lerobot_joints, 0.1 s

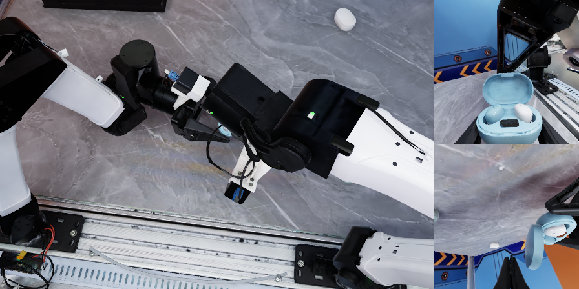R joints 63 70 63 -65 29 -101, 186 -117 181, 56 3 -83, 30 93 23, 0. L joints -37 112 40 71 70 7, 206 -55 139, -30 -95 -1, -95 30 -12, 58. Camera -99 -70 701, 42 5 -91, 13 -99 0
{"right_j1.pos": 62.9, "right_j2.pos": 70.0, "right_j3.pos": 63.4, "right_j4.pos": -64.9, "right_j5.pos": 29.2, "right_j6.pos": -100.6, "right_grip.pos": 0, "left_j1.pos": -37.5, "left_j2.pos": 112.0, "left_j3.pos": 40.2, "left_j4.pos": 70.7, "left_j5.pos": 69.8, "left_j6.pos": 7.4, "left_grip.pos": 62}

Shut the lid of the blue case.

{"right_j1.pos": 63.3, "right_j2.pos": 70.6, "right_j3.pos": 63.3, "right_j4.pos": -64.5, "right_j5.pos": 29.7, "right_j6.pos": -100.9, "right_grip.pos": 0, "left_j1.pos": -37.5, "left_j2.pos": 112.0, "left_j3.pos": 40.2, "left_j4.pos": 70.7, "left_j5.pos": 69.8, "left_j6.pos": 7.4, "left_grip.pos": 49}
